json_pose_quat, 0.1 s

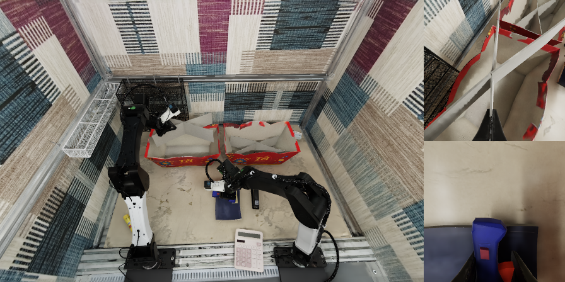R 268 3 47, 11 35 -93, 99 -7 9, 39. L 501 231 274, 39 -59 -71, -87 -48 -7, 2. Camera -106 46 903, 64 0 -77, -1 -100 -1
{"right": {"position": [0.268, 0.003, 0.047], "rotation": [0.091, -0.712, -0.677, -0.162], "gripper": 0.039}, "left": {"position": [0.501, 0.231, 0.274], "rotation": [0.164, 0.789, -0.480, 0.347], "gripper": 0.002}}

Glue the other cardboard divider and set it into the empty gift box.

{"right": {"position": [0.251, -0.003, 0.030], "rotation": [0.109, -0.718, -0.675, -0.131], "gripper": 0.000}, "left": {"position": [0.503, 0.238, 0.261], "rotation": [0.157, 0.786, -0.497, 0.333], "gripper": 0.000}}
